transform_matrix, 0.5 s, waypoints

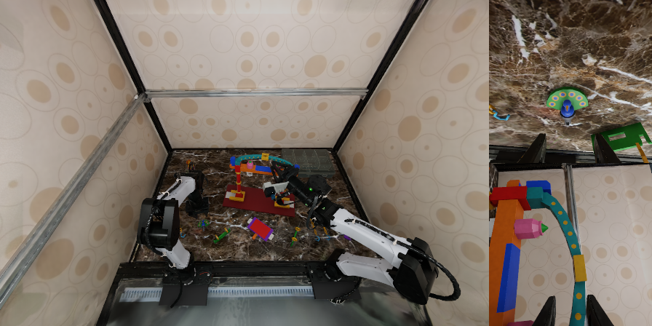R 315 -57 351, 79 61 7, -2 -9 100, 26. L 240 270 76, -18 -6 -98, 19 -98 2, 40. Camera -126 71 897, 65 -2 -76, -2 -100 0
right matrix: -0.617 -0.017 0.787 0.315 0.785 -0.088 0.614 -0.057 0.059 0.996 0.067 0.351; gripper: 0.026
left matrix: 0.965 0.186 -0.185 0.240 0.178 -0.982 -0.060 0.270 -0.193 0.025 -0.981 0.076; gripper: 0.040

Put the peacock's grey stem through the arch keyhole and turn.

right matrix: -0.617 -0.026 0.787 0.315 0.785 -0.084 0.613 -0.057 0.050 0.996 0.073 0.354
left matrix: 0.959 0.178 -0.220 0.232 0.173 -0.984 -0.040 0.271 -0.223 0.000 -0.975 0.075
